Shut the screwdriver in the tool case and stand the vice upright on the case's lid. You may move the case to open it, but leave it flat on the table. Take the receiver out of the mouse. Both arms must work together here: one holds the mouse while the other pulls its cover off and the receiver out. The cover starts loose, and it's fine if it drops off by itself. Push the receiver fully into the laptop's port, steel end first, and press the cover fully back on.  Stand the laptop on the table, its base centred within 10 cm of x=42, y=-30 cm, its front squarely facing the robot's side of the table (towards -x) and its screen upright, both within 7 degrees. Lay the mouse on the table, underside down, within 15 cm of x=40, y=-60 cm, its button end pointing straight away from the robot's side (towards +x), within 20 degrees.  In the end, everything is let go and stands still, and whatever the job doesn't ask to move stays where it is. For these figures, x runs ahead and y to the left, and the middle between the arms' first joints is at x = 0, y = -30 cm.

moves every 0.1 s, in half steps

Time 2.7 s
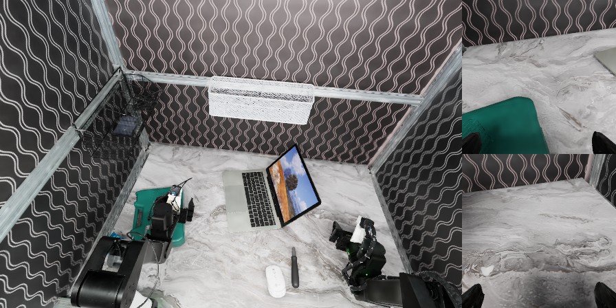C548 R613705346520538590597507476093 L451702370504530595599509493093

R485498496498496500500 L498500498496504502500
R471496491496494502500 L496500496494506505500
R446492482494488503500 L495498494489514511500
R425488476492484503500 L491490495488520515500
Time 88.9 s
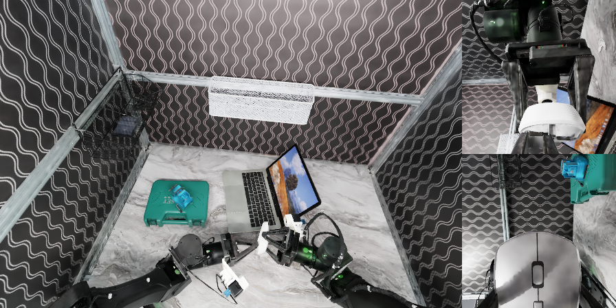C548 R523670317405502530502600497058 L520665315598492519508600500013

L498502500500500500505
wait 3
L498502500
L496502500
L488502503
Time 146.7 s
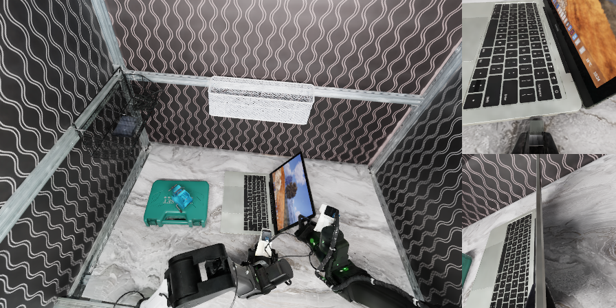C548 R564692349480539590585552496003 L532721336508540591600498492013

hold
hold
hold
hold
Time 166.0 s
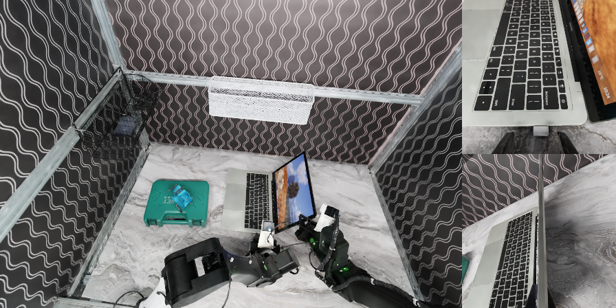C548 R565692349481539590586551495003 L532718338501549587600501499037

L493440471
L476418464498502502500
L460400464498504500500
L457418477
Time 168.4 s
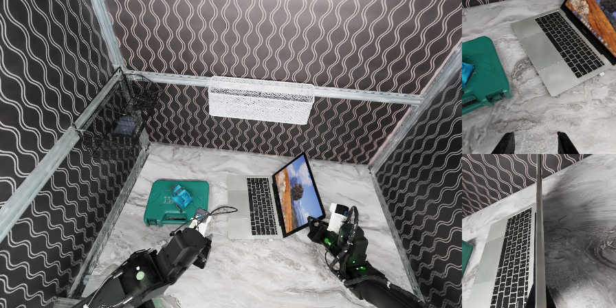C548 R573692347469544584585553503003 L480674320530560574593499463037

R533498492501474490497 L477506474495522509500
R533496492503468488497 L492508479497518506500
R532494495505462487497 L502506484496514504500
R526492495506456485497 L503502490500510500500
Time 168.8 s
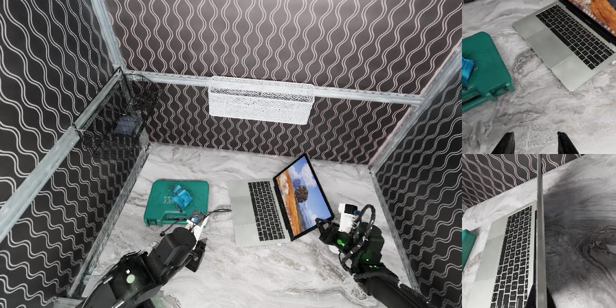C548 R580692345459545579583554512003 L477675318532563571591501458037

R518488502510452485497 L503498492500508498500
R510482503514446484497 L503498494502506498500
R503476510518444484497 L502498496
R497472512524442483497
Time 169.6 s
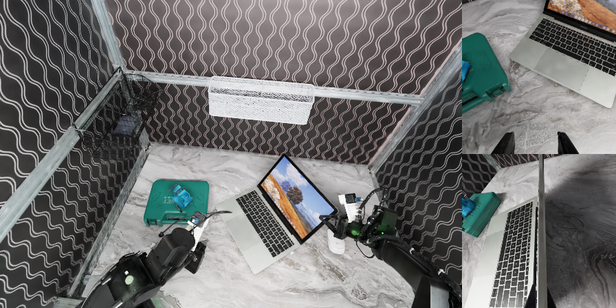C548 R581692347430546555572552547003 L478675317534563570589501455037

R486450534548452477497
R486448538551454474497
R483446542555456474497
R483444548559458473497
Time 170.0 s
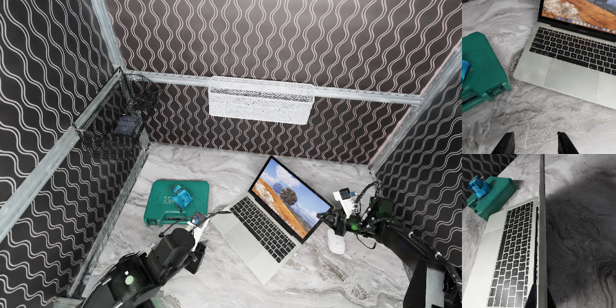C548 R579691348422546543562546563003 L478675317534563570589501455037

R480442555566456475497
R481440562568456474497
R480440571572456476497
R481440581576458478497
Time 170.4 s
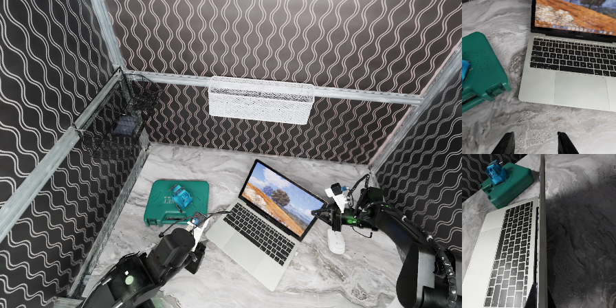C548 R573690349416546530550541577003 L478675317534563570589501455037

R481440587578458481497
R480438595581458483497
R479438601585458487497
R475438603587460490497
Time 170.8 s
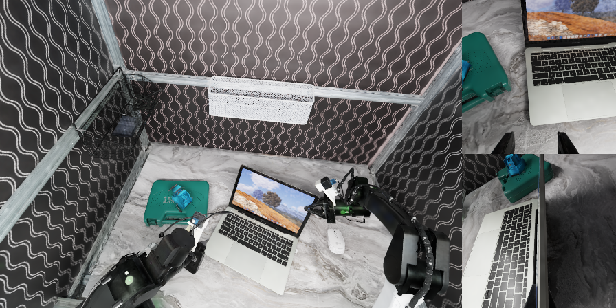C548 R568689353412546515534538586004 L478675317534563570589501455037

R471438604590460494497
R465438604592460496497
R469442606590462498497
R475446603588466498496
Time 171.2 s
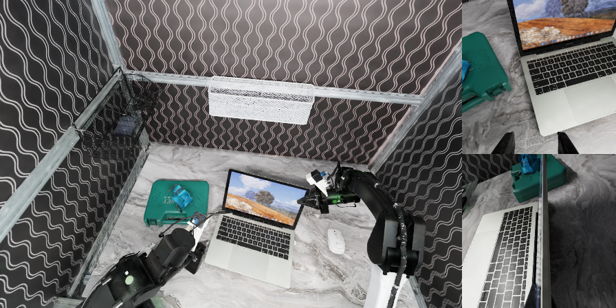C548 R562688359411545503518530594004 L478675317534563570589501455037

R486448590583476501496
R503456582576482500496
R515464581570488498496
R521468582566490495496
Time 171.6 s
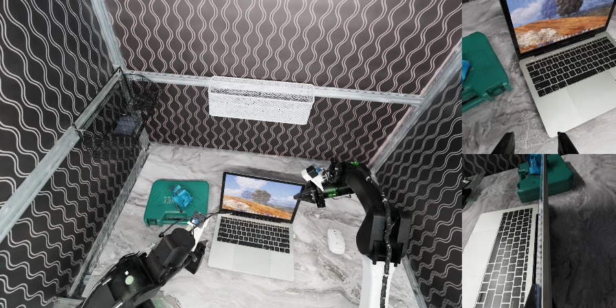C548 R560688363411545498509524597004 L478675317534563570589501455037

R523472578562494495496
R526476574560496493496
R530480571557498492496
R532482571555498492496
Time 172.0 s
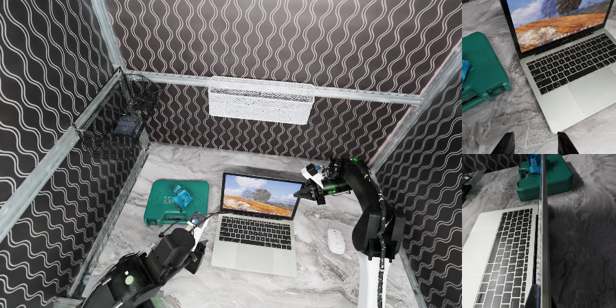C548 R561687365411546496507521597004 L478675317534563570589501455037

R534484571555500490496
R534486567553500492496
R531486563551500492497
R529486563551500492497
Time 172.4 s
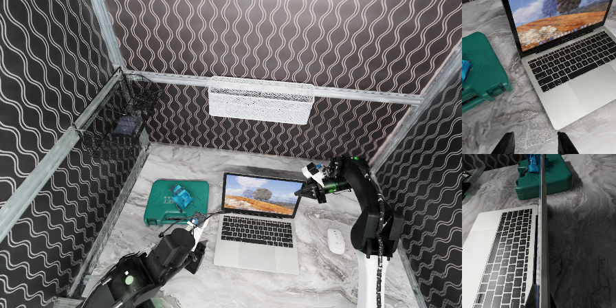C548 R562687366412547496506520598004 L478675317534563570589501455037

R527488561551502492497
R526488557549502493497
R526488557549502493497
R524488558549502493497
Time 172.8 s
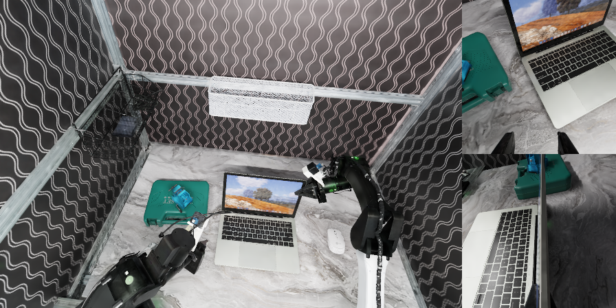C548 R563687367412547497507518598004 L478675317534563570589501455037

R522488556547502493497
R516490551544500495497
R505492544538498496497
R498494536532498496497
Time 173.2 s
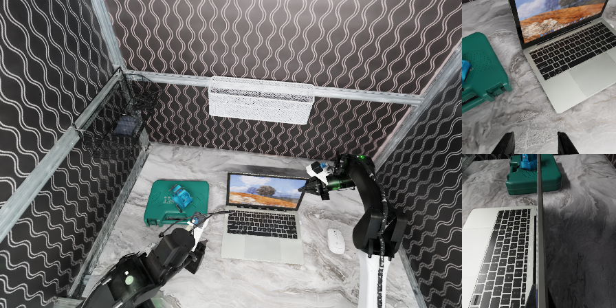C548 R566686371413549503507505600003 L478675317534563570589501455037

R495498529522500500497
R494500521510502501497
R494498515
R494498515
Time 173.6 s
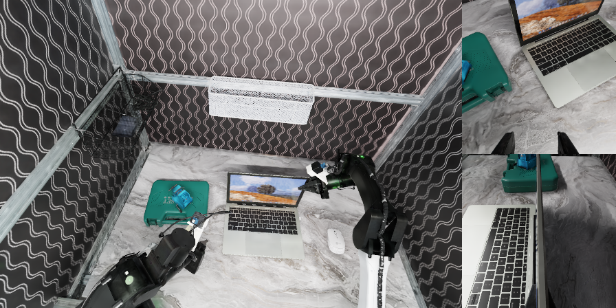C548 R566686372413550505506500600003 L478675317534563570589501455037

R494498515
R493498513
R493498513
R493498511
R495500509
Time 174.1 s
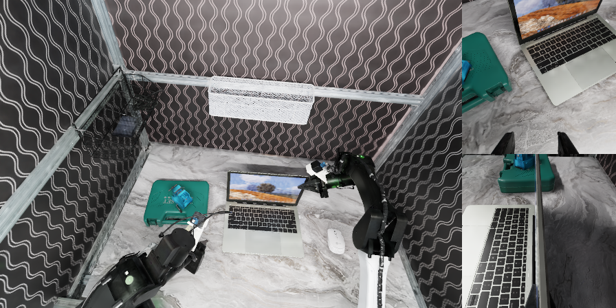C548 R566686374413549507508499600003 L478675317534563570589501455037

R496500502
hold
R497500494
R497500494
R497500494
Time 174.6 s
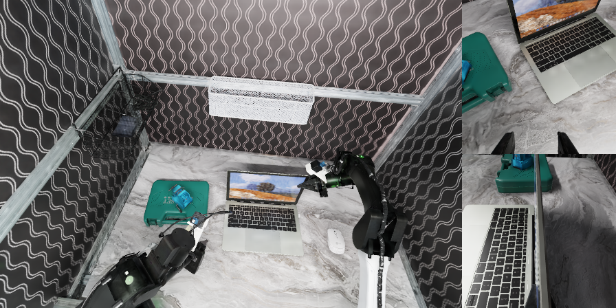C548 R566686375413549508508498600003 L478675317534563570589501455037

R497500494
R500500496
R500500496
R500500496
R500500496
hold
R500500498
R500500498500500500497
R500500500
R500500500500500500540
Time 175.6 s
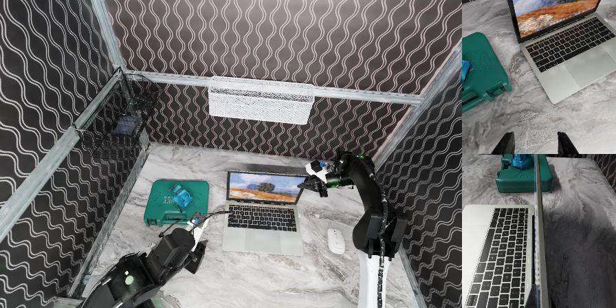C548 R566686375413549509508495600009 L478675317534563570589501455037

R500500500500500500540
R499502494492502501534
R500506480476504499508
R499506474472506499500
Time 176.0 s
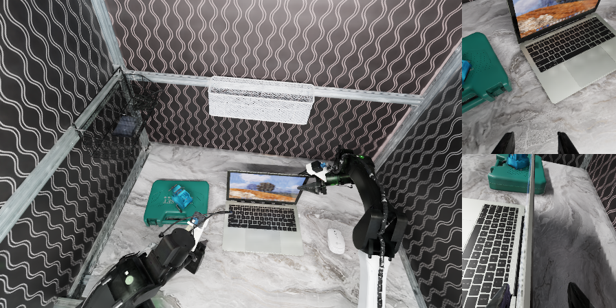C548 R566686379413548513506484599048 L478675318534563570589501455037

R499506474470506499500
R499506476474504499500
R500500480480502498500
R500500484486502498500
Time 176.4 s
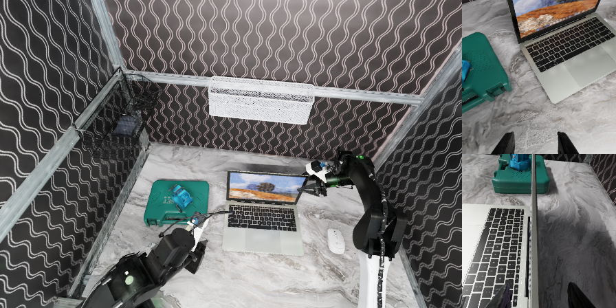C548 R566686376413548510508494599049 L478675318534563570589501455037

R501500490492500497500
R510500495498504498500
R516498498502508498500
R532498498504520500500
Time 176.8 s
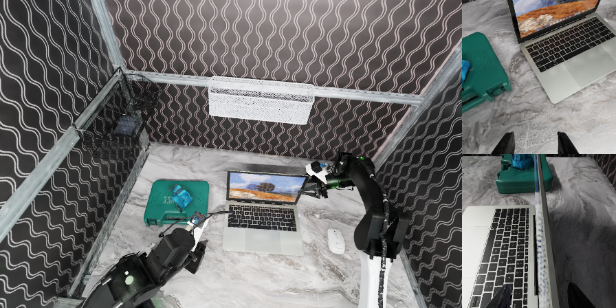C548 R566687373413549509510500599049 L478675318534563570590501455037

R549496505508530497500
R559496510512538497500
R559494522516538496500
R547498525516532496500
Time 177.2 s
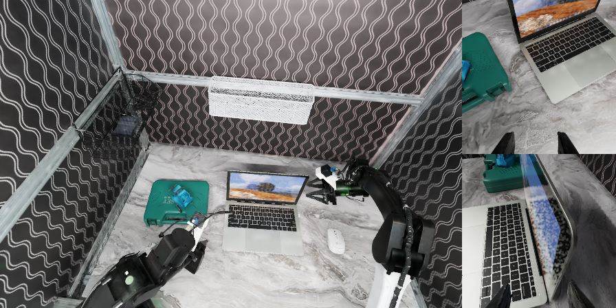C548 R574686370417550523528502596049 L478675318534563570590501455037

R539500528514528496500
R533504525512522497500
R528502519512520499500
R528498517512518497500
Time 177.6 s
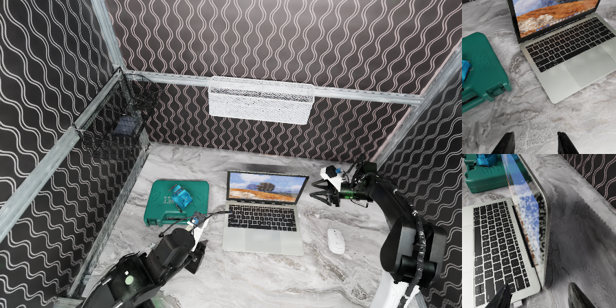C548 R579687371420551533539502592049 L478675318534563570590501455037

R524498515512516497500
R524496515512514497500
R524498513512514497500
R519500512512510497500
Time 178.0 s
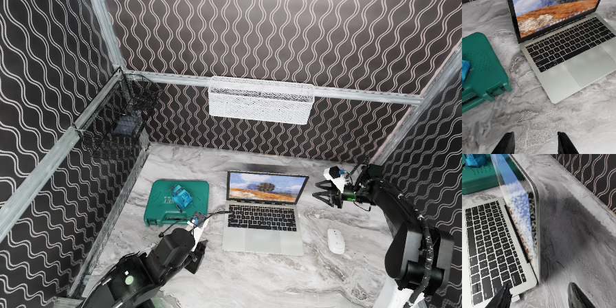C548 R581686371423551539546502589049 L478675318534563570590501455037

R513500513512506497500
R508498515512504497500
R506500513510502497500
R505500510510500497500
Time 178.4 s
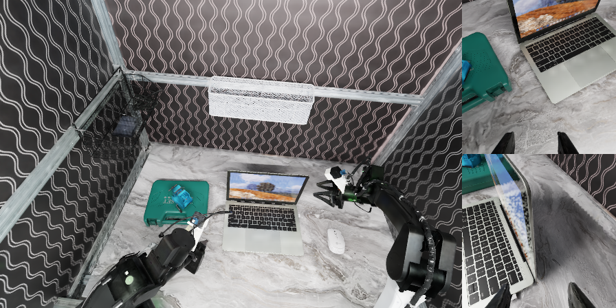C548 R582686371424550541548500588049 L478675318534563570590501455037

R503498510510500497500
R503500506508500497500
hold
hold
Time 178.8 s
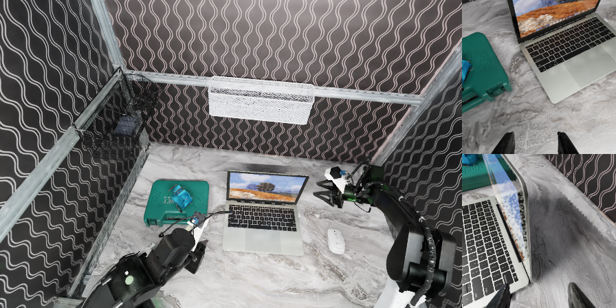C548 R583687372425550543548497588049 L478675318534563570590501455037

hold
hold
hold
hold
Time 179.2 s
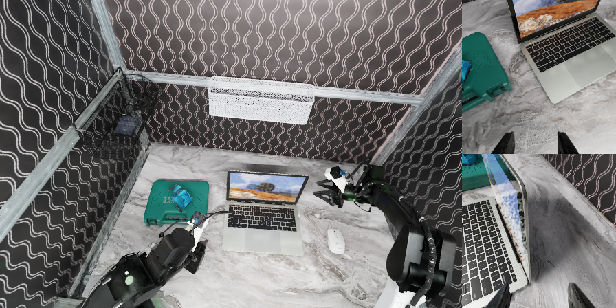C548 R583686373425550543548496588049 L478675318534563570590501455037

hold
hold
hold
hold
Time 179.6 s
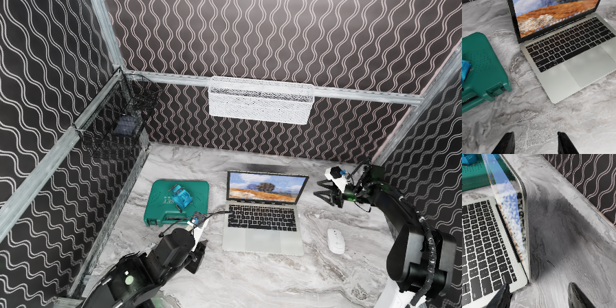C548 R583686373425550543548496588049 L478675318534563570590501455037

hold
hold
hold
hold
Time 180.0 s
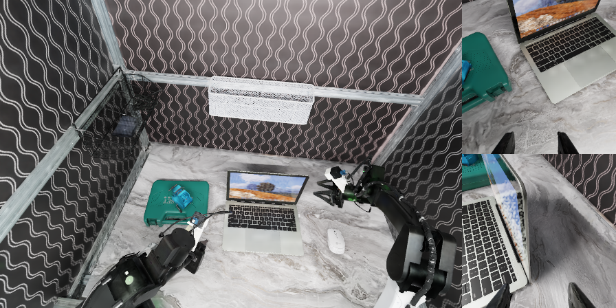C548 R583686373425550543548496588049 L478675318534563570590501455037

done
